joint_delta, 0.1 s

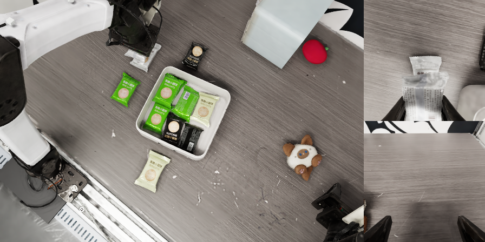R joints 1 92 21 42 4 1, 378 -308 52, 87 -5 -49, -5 -100 2, 85. L joints 0 104 76 -51 -4 -12, 374 317 69, 17 7 -98, 23 -97 -3, 41. Camera 145 5 763, 19 15 -97, 62 -79 0

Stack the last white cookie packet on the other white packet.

L503510486538517506499
